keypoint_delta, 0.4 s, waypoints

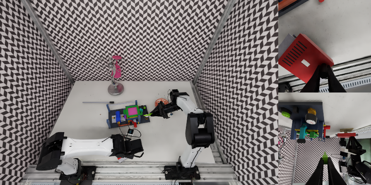R 80 727 415, -87 49 -7, 11 6 -99, 11. L -74 807 212, 6 97 25, 97 0 -25, 16. Camera 880, -1 77 63, 100 1 0

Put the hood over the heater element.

R500500500501501489499499511 L502506499486501501517501494
